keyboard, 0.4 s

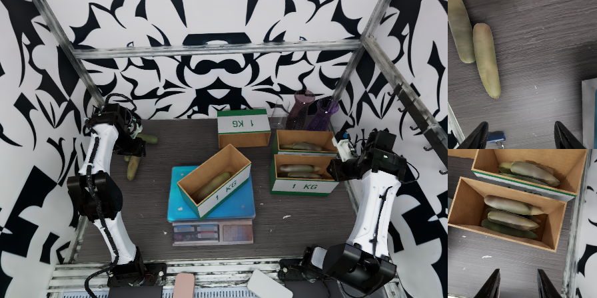R 365 688 394, -10 87 48, 98 0 19, 36. L -365 785 526, 4 99 16, 99 -1 -16, 65. Camera 959, -1 82 57, 100 1 0

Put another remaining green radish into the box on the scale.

L> a39 f28 w26 k2 q5 j1
